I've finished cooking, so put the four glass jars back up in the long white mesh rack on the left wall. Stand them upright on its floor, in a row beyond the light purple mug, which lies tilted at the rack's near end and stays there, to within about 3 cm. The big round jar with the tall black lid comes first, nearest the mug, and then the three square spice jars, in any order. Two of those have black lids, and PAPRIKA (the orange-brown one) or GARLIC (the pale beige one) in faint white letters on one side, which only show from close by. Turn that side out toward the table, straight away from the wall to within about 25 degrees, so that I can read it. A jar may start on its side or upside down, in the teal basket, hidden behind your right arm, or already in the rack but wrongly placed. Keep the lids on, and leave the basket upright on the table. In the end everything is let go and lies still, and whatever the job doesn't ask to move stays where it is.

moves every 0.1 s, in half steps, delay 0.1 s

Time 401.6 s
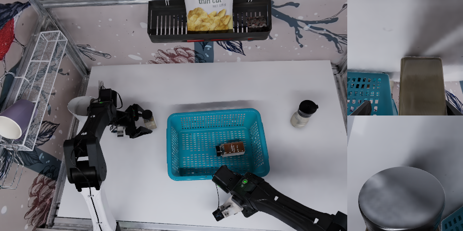C562 R539754288511599508453498588043 L449753366574565514478504598072

L464432508512500503500
L482446507512502505500
L494456504512504503500
L498460504512504503500
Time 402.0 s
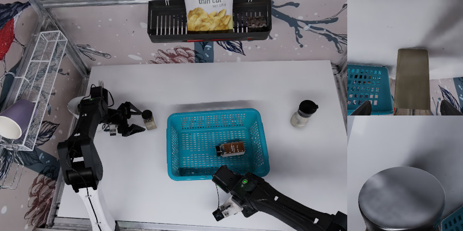C562 R539754288511599508453498588043 L444750367574565515477504597072

L498460506512504505500
L499462508514504505500
L499462508514504505500
L498466506512502505500
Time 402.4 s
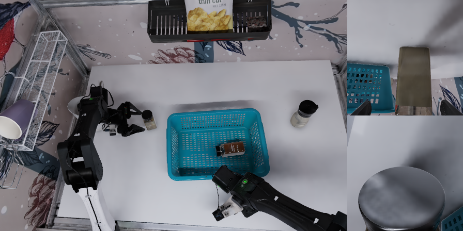C562 R539754288511599508453498588043 L444748367574565515478503597072

L498474504508502503500
L498488504
hold
L500510498
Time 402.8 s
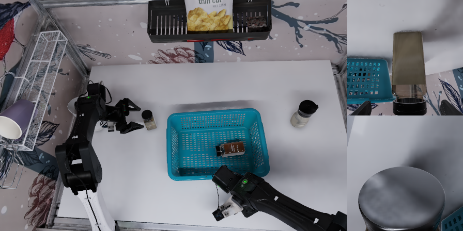C562 R539754288511599508453498588043 L444743368574565518479498598072

L500512498
L500510498
L500510498
L500508498
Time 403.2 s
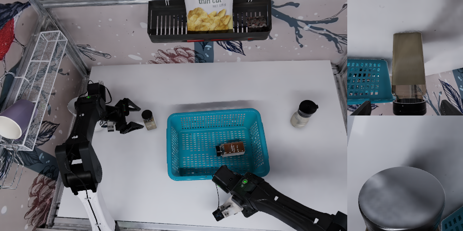C562 R539754288511599508453498588043 L444744368573566517479498598072

L500508498
L500508498
L500508498
L500508498
L500506504508504503514
L501504508517508509514
L503498510529514514508
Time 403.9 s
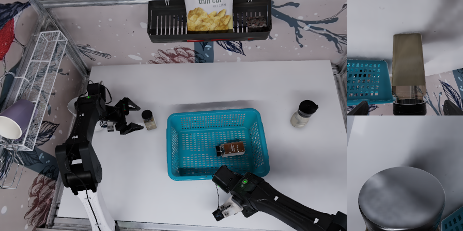C562 R539754288511599508453498588043 L444745368573566517480497598085

L505486512539518517500
L507474514549522519500
L507460520558524522500
L505458522560526522500
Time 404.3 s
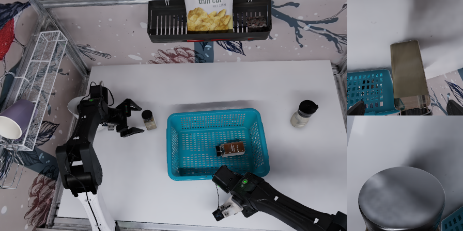C562 R539754288511599508453498588043 L444746367570569520488484598086

L503462522560526522500
L501468518558526522500
L501470516558524522500
L501468516560524524500
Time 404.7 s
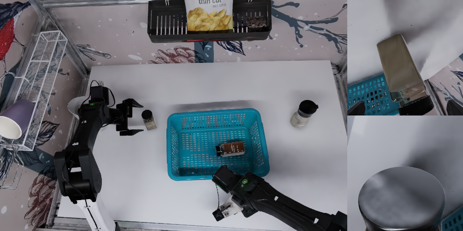C562 R539754288511599508453498588043 L445743368566570527502463593086

L501464518562526524500
L499462520562526524500
L497464520562526524500
L497466516562526524500
